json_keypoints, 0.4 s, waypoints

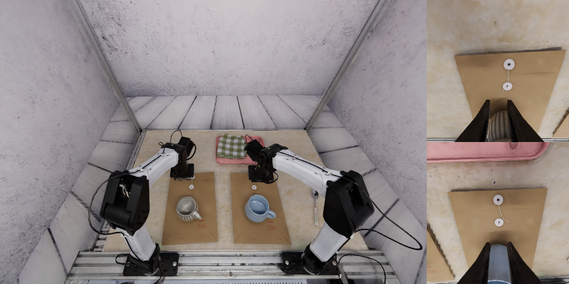R 316 -142 100, 15 -3 -99, -7 -100 2, 25. L 336 203 84, 10 -1 -99, 1 -100 1, 25. Camera -61 60 802, 66 0 -75, 0 -100 -1
{"right": {"points": [298.3, -138.2, 218.4, 317.2, -119.8, 99.2, 314.1, -164.6, 100.3]}, "left": {"points": [323.4, 203.4, 203.5, 336.1, 180.2, 84.4, 335.7, 225.0, 84.0]}}

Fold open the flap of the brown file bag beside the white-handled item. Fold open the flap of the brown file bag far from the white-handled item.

{"right": {"points": [328.6, -142.6, 174.6, 343.4, -120.6, 55.6, 342.5, -164.6, 55.4]}, "left": {"points": [330.1, 183.9, 174.6, 346.0, 163.3, 55.4, 344.1, 207.0, 55.6]}}
